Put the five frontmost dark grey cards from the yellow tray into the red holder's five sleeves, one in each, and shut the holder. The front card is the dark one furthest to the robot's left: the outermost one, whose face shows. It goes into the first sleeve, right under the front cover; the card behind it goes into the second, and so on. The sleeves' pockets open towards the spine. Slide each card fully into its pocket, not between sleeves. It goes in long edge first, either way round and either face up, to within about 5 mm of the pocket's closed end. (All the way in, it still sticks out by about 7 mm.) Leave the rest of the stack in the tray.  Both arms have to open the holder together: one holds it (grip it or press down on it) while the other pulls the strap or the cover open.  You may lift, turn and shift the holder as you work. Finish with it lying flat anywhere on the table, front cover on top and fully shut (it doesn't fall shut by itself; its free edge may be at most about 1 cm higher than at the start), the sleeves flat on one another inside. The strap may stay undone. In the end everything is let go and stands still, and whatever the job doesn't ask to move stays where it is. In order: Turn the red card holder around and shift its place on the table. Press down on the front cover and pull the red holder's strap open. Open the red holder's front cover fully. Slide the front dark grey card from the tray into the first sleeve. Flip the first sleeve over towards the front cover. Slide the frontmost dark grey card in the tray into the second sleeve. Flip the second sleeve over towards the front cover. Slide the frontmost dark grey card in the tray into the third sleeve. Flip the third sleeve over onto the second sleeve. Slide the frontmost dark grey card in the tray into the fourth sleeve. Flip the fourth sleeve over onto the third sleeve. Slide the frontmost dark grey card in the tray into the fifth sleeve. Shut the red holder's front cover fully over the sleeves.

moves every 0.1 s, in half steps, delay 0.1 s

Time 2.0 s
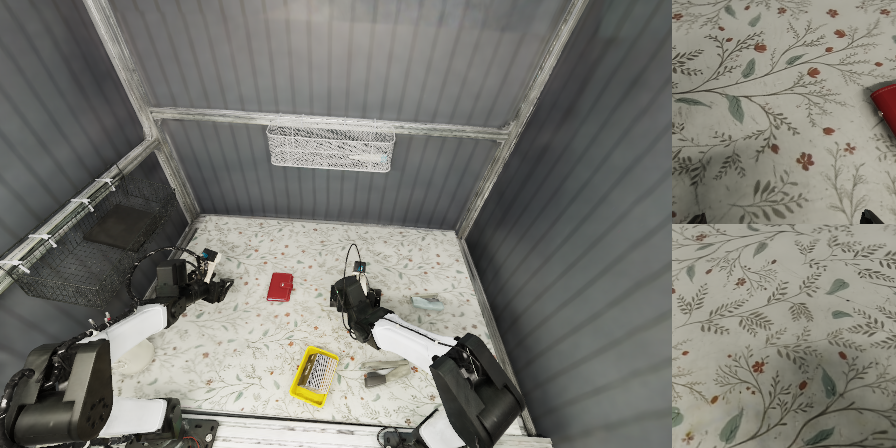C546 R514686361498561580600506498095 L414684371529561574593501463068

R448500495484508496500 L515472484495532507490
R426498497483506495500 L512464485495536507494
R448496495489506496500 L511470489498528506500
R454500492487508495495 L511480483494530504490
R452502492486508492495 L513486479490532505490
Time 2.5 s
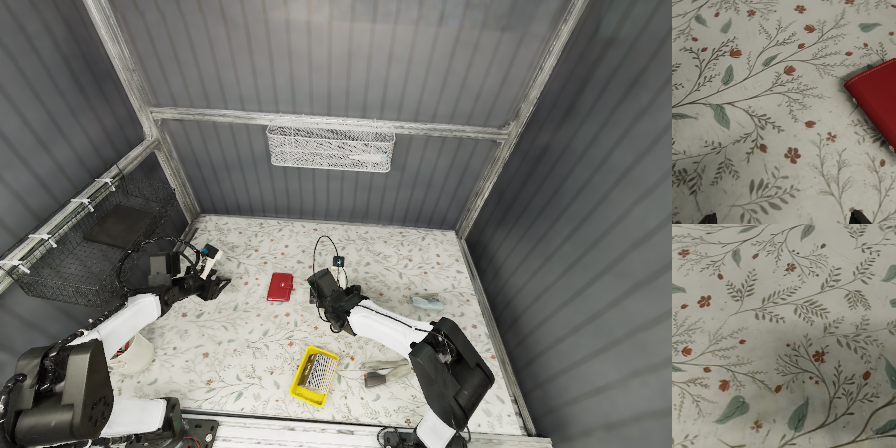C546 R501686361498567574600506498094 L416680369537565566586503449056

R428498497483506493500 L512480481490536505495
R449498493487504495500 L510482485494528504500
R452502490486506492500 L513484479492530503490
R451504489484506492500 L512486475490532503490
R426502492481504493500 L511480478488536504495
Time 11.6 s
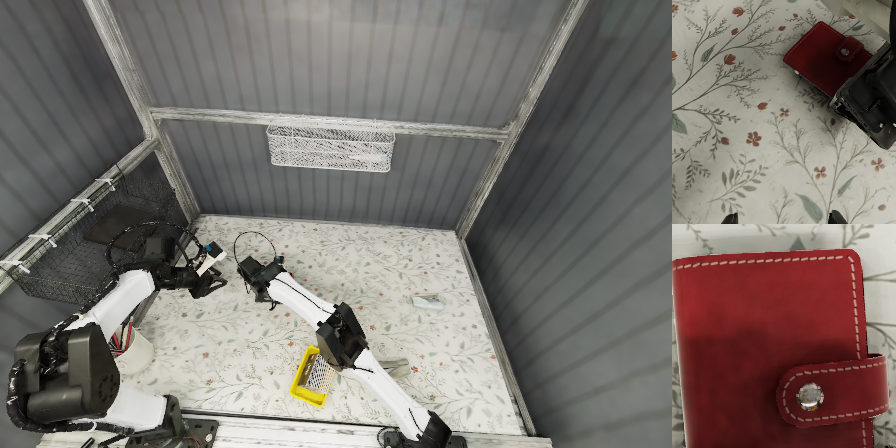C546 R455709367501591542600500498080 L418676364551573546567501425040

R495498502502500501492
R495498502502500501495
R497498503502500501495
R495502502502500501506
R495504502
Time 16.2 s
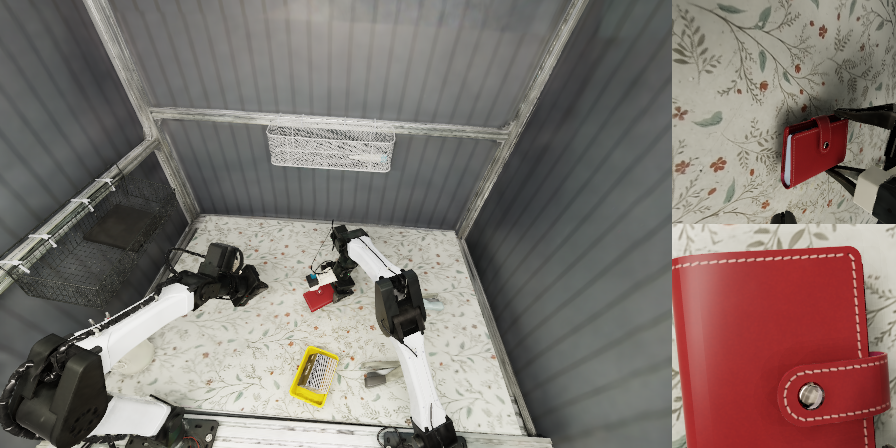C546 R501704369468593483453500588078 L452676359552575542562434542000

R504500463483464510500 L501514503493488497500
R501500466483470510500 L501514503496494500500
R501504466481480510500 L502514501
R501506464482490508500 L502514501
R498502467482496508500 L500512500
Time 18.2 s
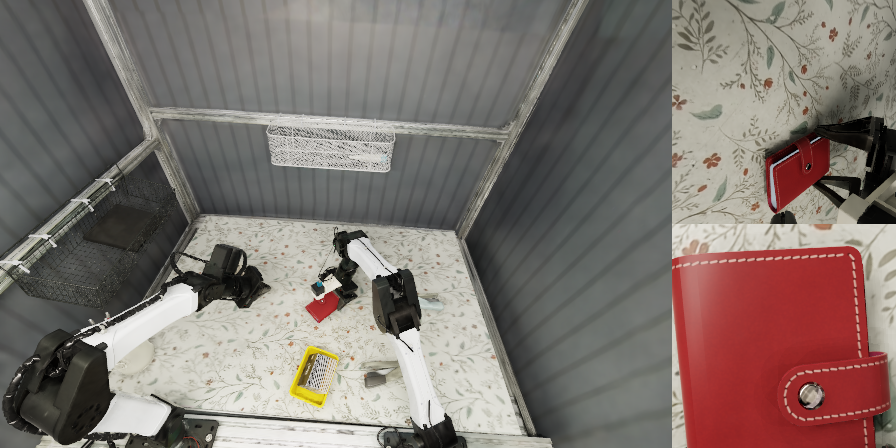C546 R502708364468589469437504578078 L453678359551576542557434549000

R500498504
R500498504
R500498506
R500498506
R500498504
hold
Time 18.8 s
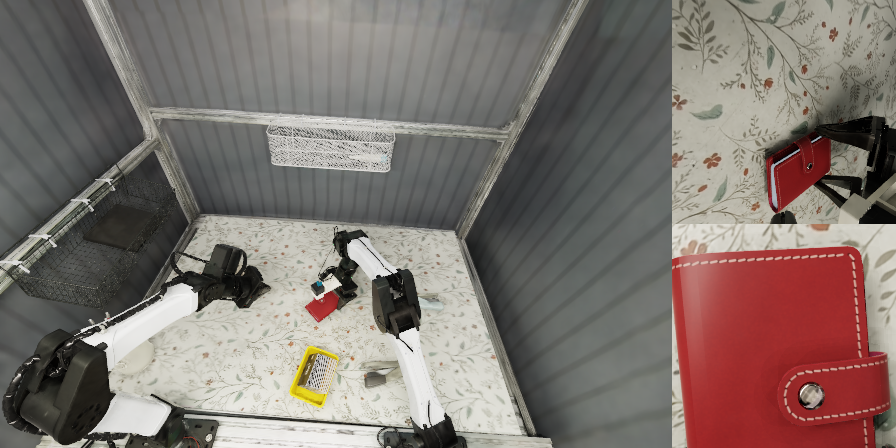C546 R502708364468590469437504578078 L453678359551576542557435549000

hold
hold
R500500500500500500515
R500500500500500500515
R500500500500500500509
hold
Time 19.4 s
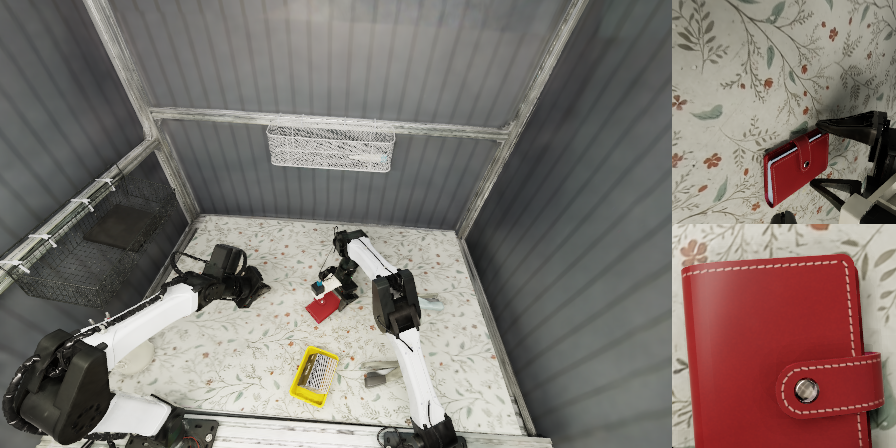C546 R502708364468590469437504578092 L453678359551576542558435549000

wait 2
R500480500504506495500
R502458501508510490500
R502444501512514485500
R504428501515518482500
R500426496514530486495
R496436488511540494495
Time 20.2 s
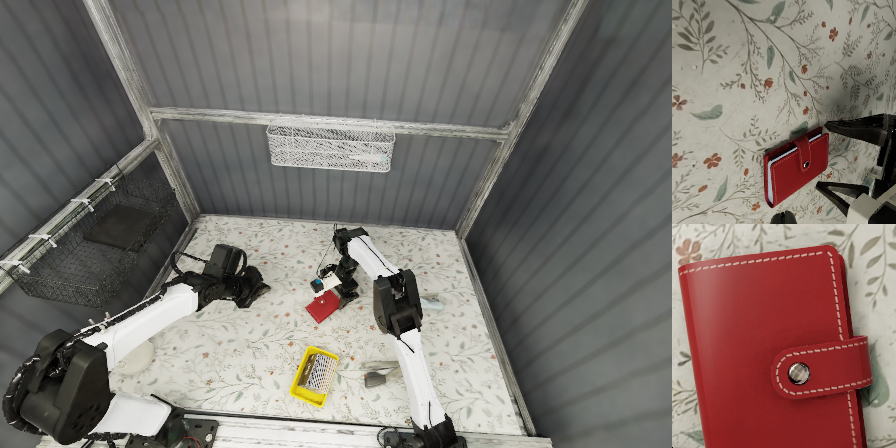C546 R503704365470592473443505582091 L453678359551576542558435549000

R496456488509550499492
R493468497512556503494
R486472508513560505492 L514504492501500496500
R482472512516560508494 L527508485504500495500
R479468515518560509492 L540508479507498492500
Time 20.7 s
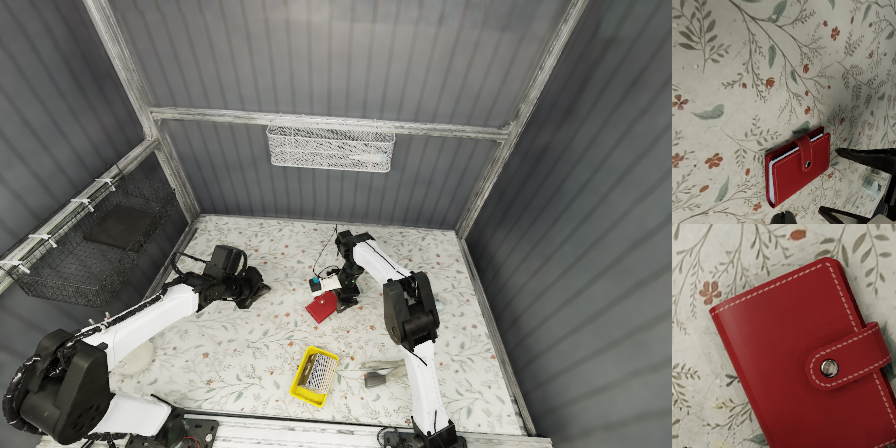C546 R504700358467593481469509595079 L453680358550576541558435549000

R478468513517560511494 L545498483511496489500
R477466515519562512492 L544486492514494486500
R477466515519562512494 L544478498517492483500
R478466517520562510492 L544478498517492483500
R479466520520562510494 L545480494515492482500
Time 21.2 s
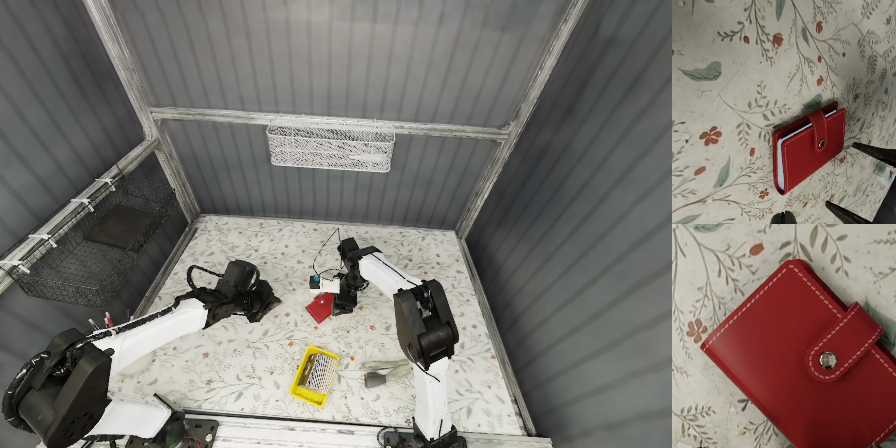C546 R504699354462592494503508600066 L462686351553574541558433547000

R482466519520562510492 L546480497515492482500
R484466519520564510494 L546478497515492482500
R484464519519564512492 L546476499517492483500
R483464521521564513494 L546478499515492482500
R486462520521564513492 L546482497515490482500
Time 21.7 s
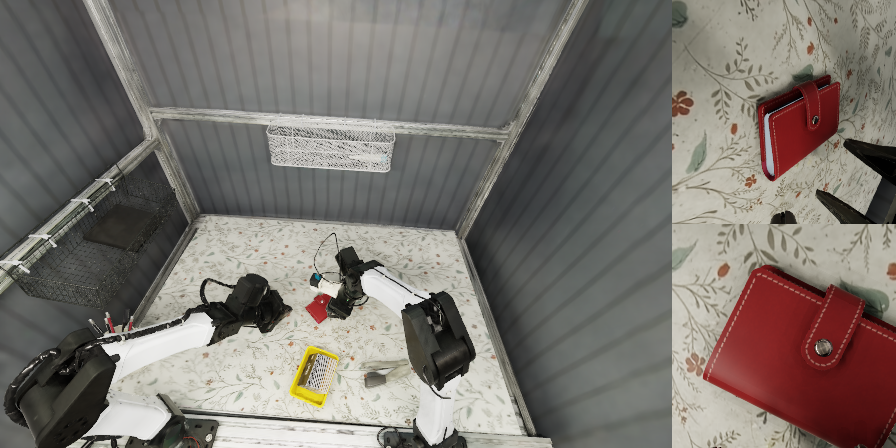C546 R502699350462592508537507592053 L470688346557569544555428543000

R486462520521564513494 L546484497514490482500
R487460523523564513492 L545492500514490482500
R487460523523566513494 L543496506514490482500
R488462525523550511500 L535502514510492485500
R488462530522534511500 L531500519510492487500
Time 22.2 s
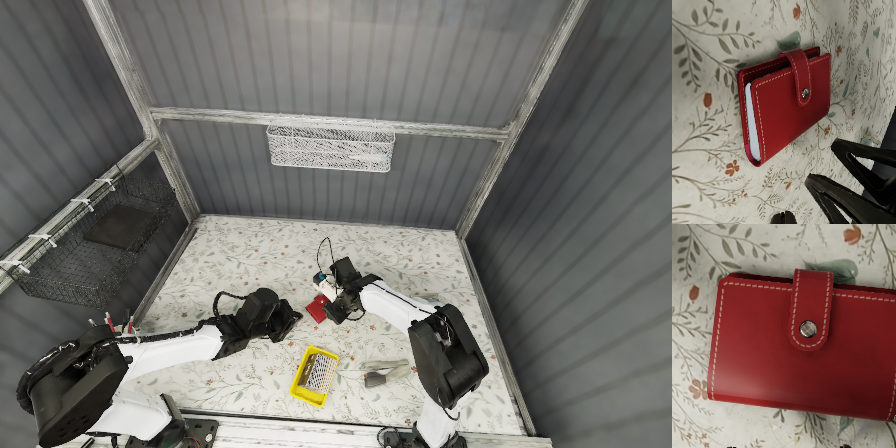C546 R501698347467592522566506575041 L478690343560564548550423539000

R489462532522520511500 L525496523509492488500
R490464531520512510500 L522494521508494490500
R489464528520508508500 L519496518506494490500
R489464528520508508500 L517496517506494491500
R489468523519506507500 L517496517506496491500
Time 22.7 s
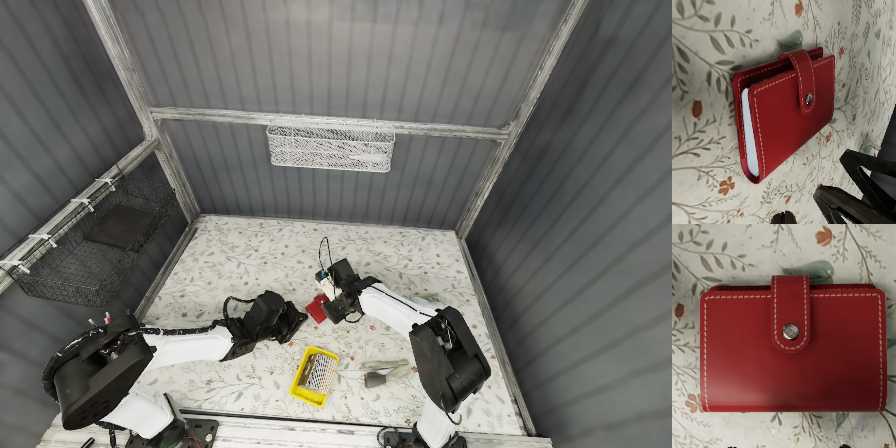C546 R501697348469591527573504568041 L482694344561562550548422539000

R488476519515502506500 L515496517504496491500
R489488513509500504500 L515494517504496491500
R493498506 L514490514504496491500
L512484513505496493500
L510482513505496493500
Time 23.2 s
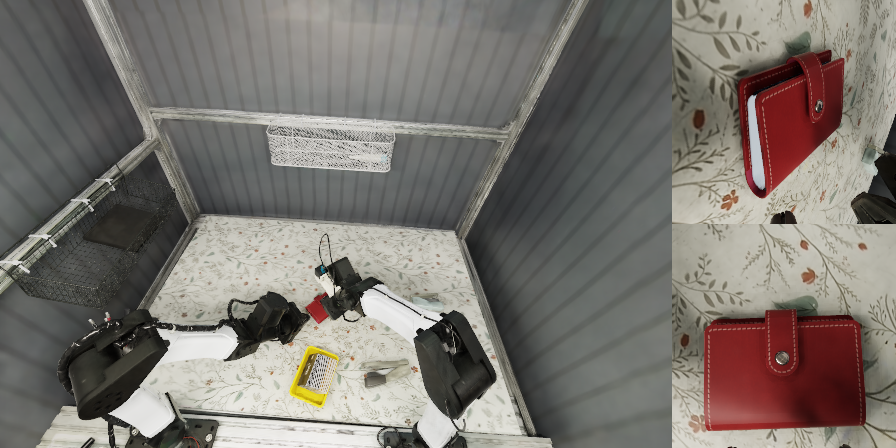C546 R500694351467588535575502567041 L483697345561562550548421539000

L508482512505496493500
L509482510503498493500
L509482510503498493500
L509484510503498493500
L508484507502498494500
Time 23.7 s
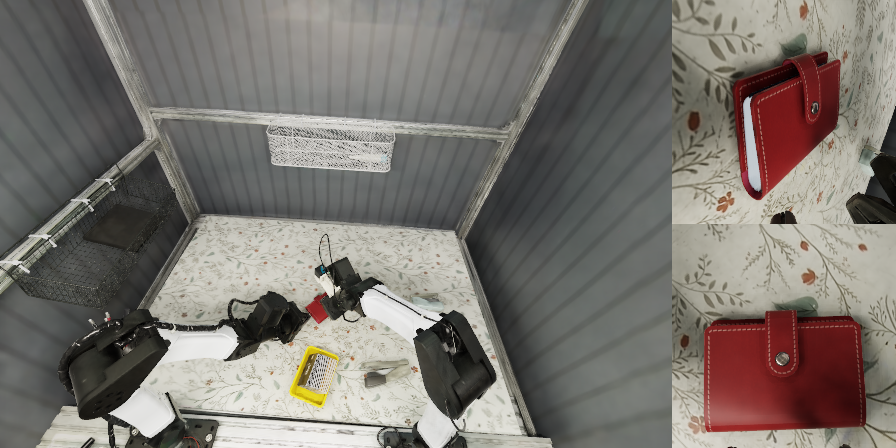C546 R500694351467588535575502567041 L483696346561561551547421539000

L506488507
L504490506
L505492504
L503494503
hold
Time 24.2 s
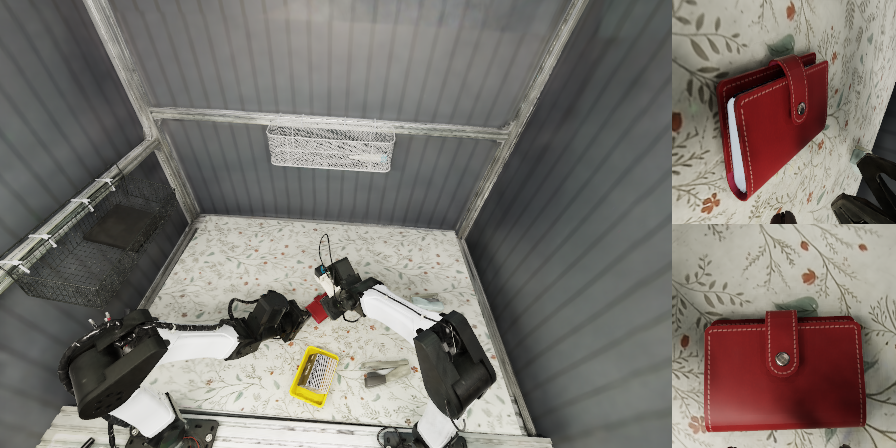C546 R500694351467588535575502567041 L484695347562559552545419539000

hold
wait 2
R489514513 L517520511
R480522524 L531534519500498500500
R473526530 L536540518
R469524540501498503495 L523534511
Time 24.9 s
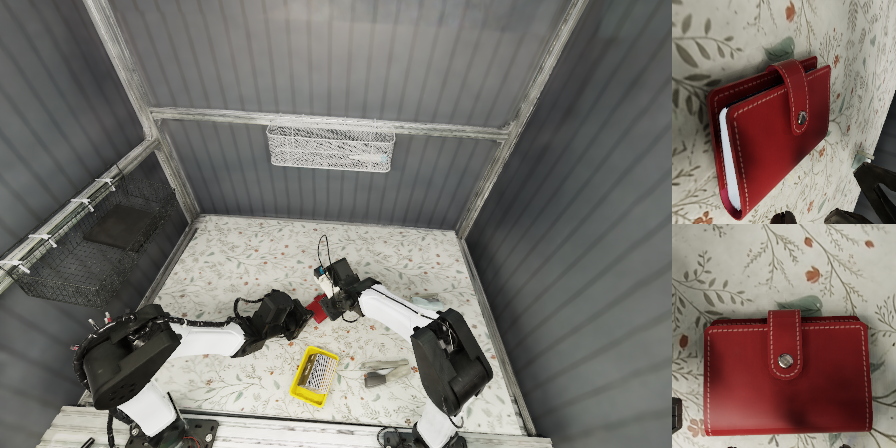C546 R499696351468589533574502567041 L487698349561560552546420539000

R469516541505498504495 L514518508
R469510541507498505500 L510510508504498495500
R473508537505500504500 L507508505
R478508528 L506512502
R482508523 L503516499
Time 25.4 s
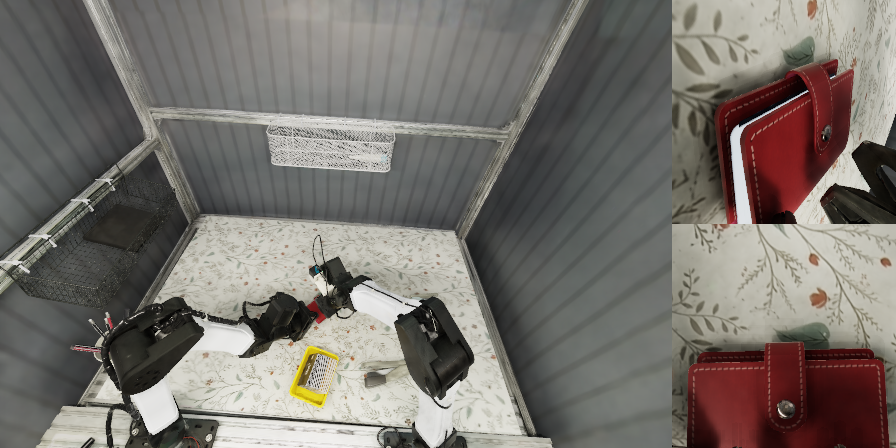C546 R495701355468589533574502567036 L489702350561559553545419539000

R486508520 L501522498
R486508520 L500522496
R488512519 L498518495
R489514517 L495518491
R490512515 L493520491
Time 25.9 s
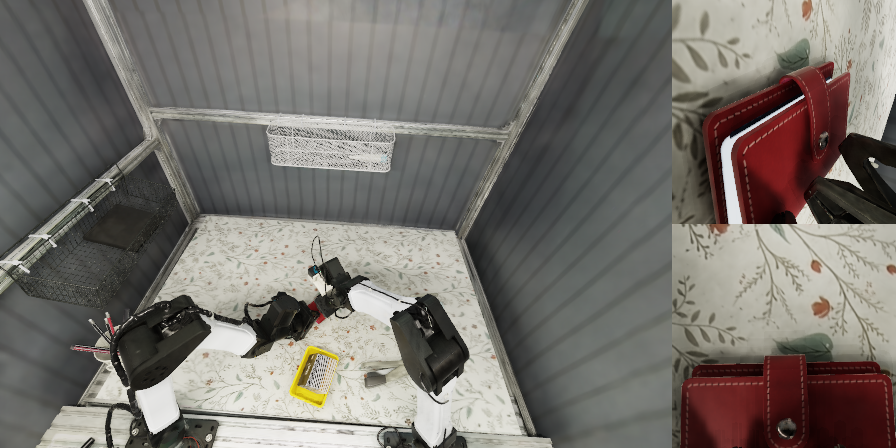C546 R494703357467588533574502568036 L490703351562557554543418538000

R490510513 L493520491
R494508510 L493518491
R494510509 L491518490496500505500
R494510509 L491518490496500505500
R494510509 L491518490496500505500
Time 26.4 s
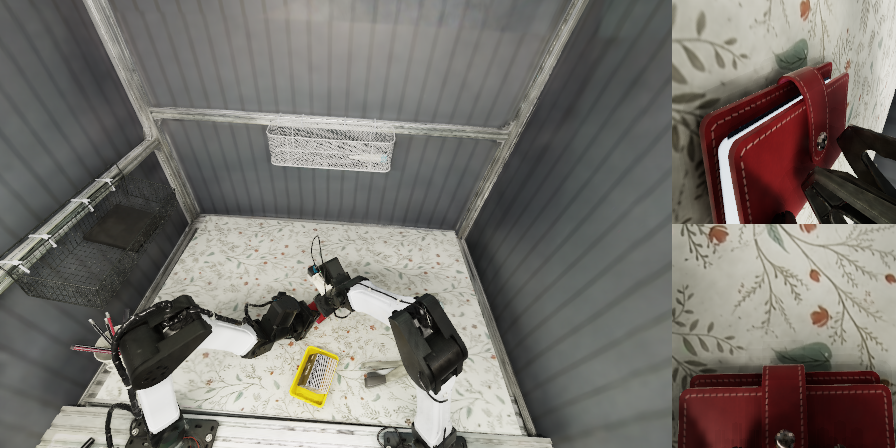C546 R494703358467588534574502568036 L490703351562556554542417537000

R495508507 L493518491496500505500
R495500507 L493518491495500507500
R496496505 L493518491495500507500
R496496505 L493518491493502506500
R499496504 L493518491493502506500
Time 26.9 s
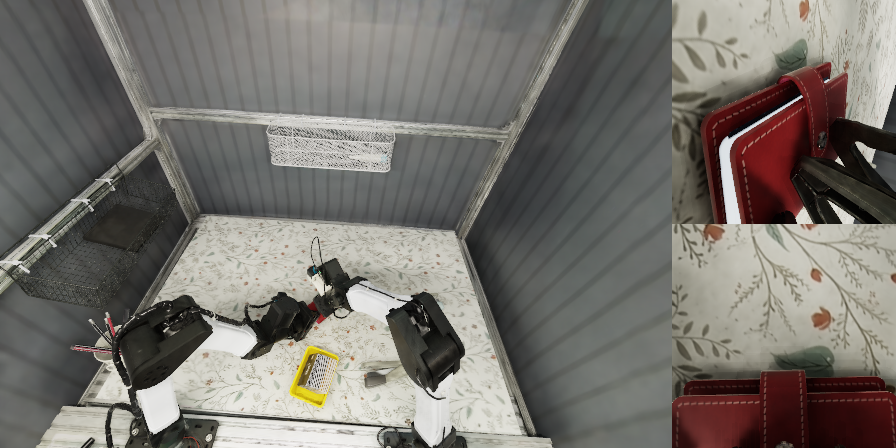C546 R493705358467588534574502568036 L490703351562556555542417537000

R499496504 L493518491493502506500
L493516491493502506500
L493516491493502506500
L493516491494502504500
L492516493496500505500
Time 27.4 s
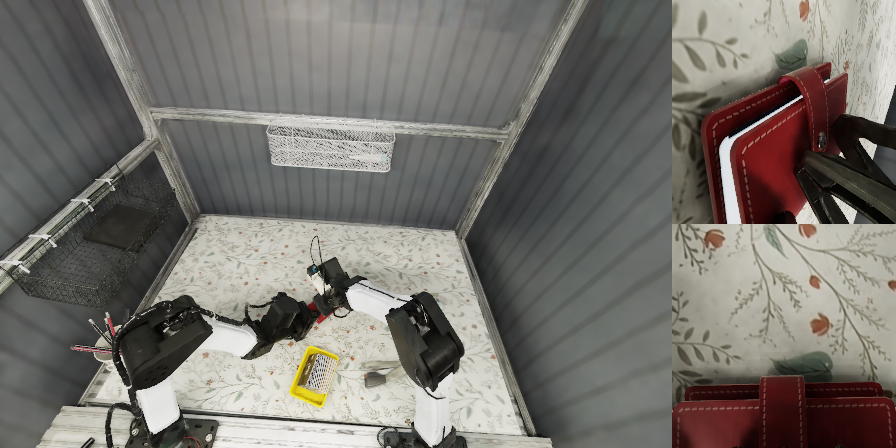C546 R493704359466588534574502568036 L490703351562556555542417537000

L492516493495500507500
L492516493496500505500
L492514493496500505500
L493514495496500505500
L493514495
L493514495
L493512495
L493512495
L494512493
L493512495
L493512495
L493512495
R501500498500500500494 L494512493
R501500498500500500494 L493512495
R501500498500500500488 L493512495
R501500498500500500488 L493512495
R501500498500500500488 L494512493
R502500501501500498488 L493512495
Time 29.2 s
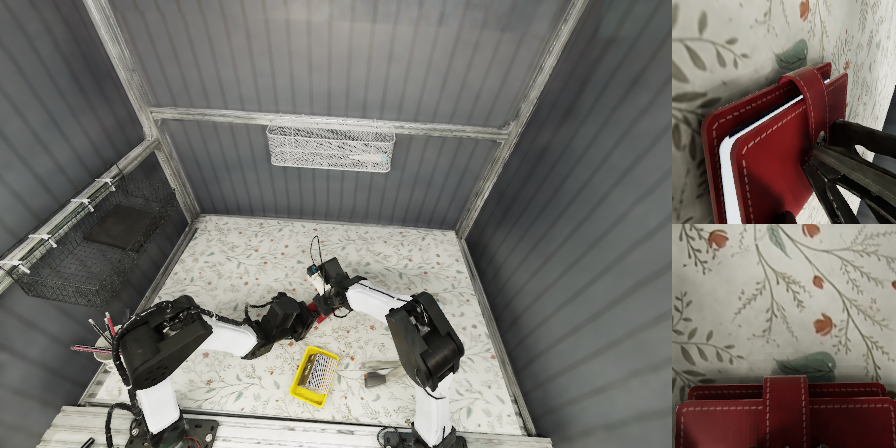C546 R493704358466588534574502568021 L490703351562556555542417537000

R504500501501500498494 L493512495
R504500501501500498489 L493512495
R502500501501500498494 L494512493
R502500501501500498494 L493512495
R502500501500500500494 L493512495
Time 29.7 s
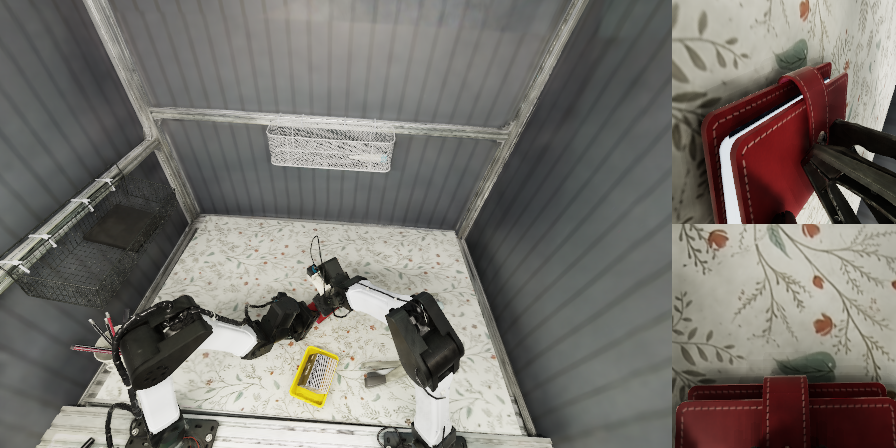C546 R493704358466588534574502568021 L490703351562556555542417537000

R500500500500500500504 L493512495
L494512493
L494512493
L493512495
L493512495
L493512495
L493512495
L494512493
L494512493
L493512495
L493512495
L493512495
R501494498 L494512493
R501486498 L494512493
R500480500 L493512495
R500472500 L493512495
R500474500 L493512495
R500476500 L494512493
R499476502 L493512495
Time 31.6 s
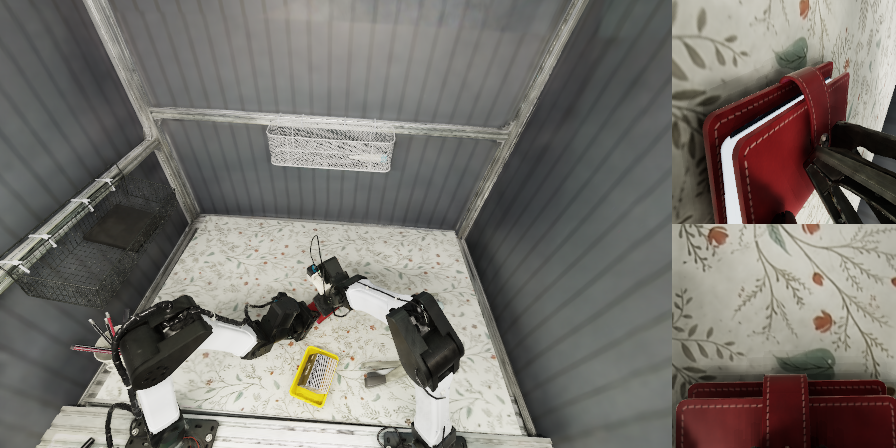C546 R493704358467588533574502568021 L490703351563556555542417537000

R499476502 L493512495
R499476502 L493512495
R499476502 L493514495
R499476502 L493512495
R499478504 L493514495
R497480503 L493514497
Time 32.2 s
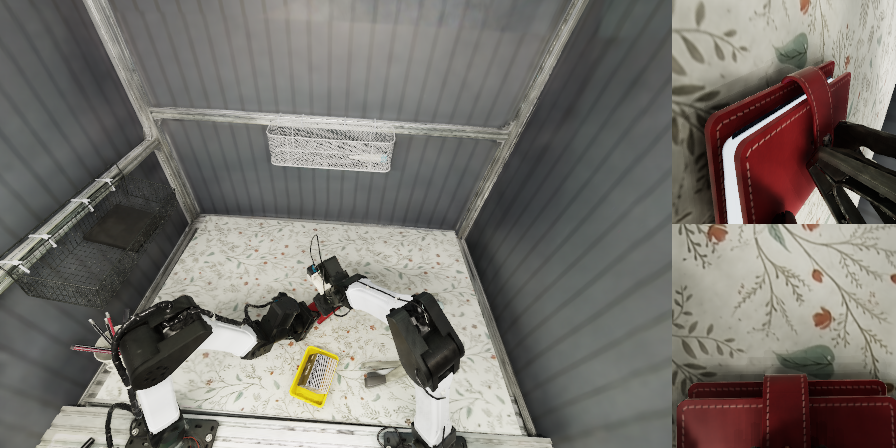C546 R493703358467589532574503568021 L491703351563556554542417537000

R496486505 L491514496498498506500
R495490507 L490514498498498506500
R497492507 L490514498498498506500
R495494507 L490514498498498506500
R495494507 L491514496498498506500
R496494505 L493514497498498506500
R496494505 L490514498498498506500
R496494505 L490514498498498506500
R496496505 L490516498498498506500
